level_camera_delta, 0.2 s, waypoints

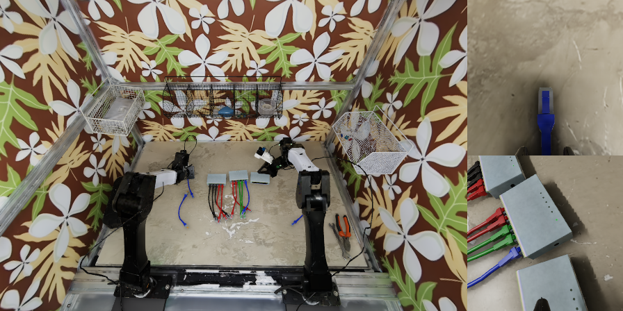R 119 817 591, -72 69 8, 34 26 91, 0. L -266 867 632, -4 77 63, 100 0 6, 24. Camera 886, -1 76 65, 100 2 0

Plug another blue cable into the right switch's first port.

R500500500500500500500 L501504507501500500501
